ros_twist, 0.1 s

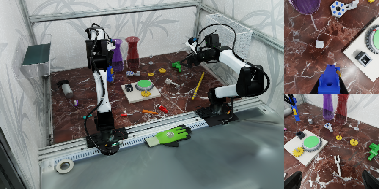R 246 -225 221, 72 52 -46, 59 -81 0, 93. L 430 189 173, 23 -31 -92, -69 -72 7, 22. Camera -805 397 861, 76 -26 -60, -32 -95 0

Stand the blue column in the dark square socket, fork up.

right_twist: {linear: {x: 0.000, y: 0.000, z: 0.000}, angular: {x: 0.00, y: 0.00, z: 0.00}}
right_gripper: {position: 0.094}
left_twist: {linear: {x: -0.074, y: -0.115, z: 0.023}, angular: {x: 0.12, y: -0.09, z: 0.64}}
left_gripper: {position: 0.000}
